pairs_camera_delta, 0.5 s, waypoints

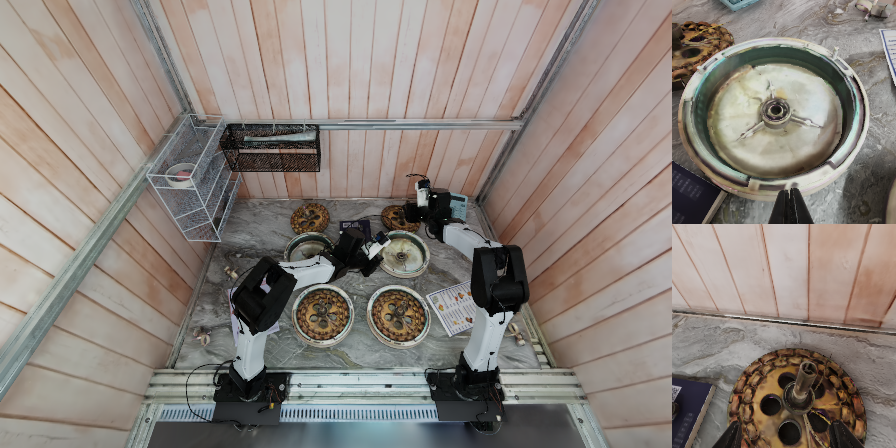R 282 -64 1025, -23 -31 92, 97 -8 22, 49. L 151 120 942, 76 5 65, 46 67 -58, 0. Camera 907, -2 -64 -77

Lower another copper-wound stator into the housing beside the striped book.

R: position x=+5 y=+3 z=+20 rotation rx=-4.7 ry=+0.8 rz=+2.0 grip=+1 | L: position x=+7 y=-8 z=+14 rotation rx=+1.2 ry=+0.9 rz=-0.1
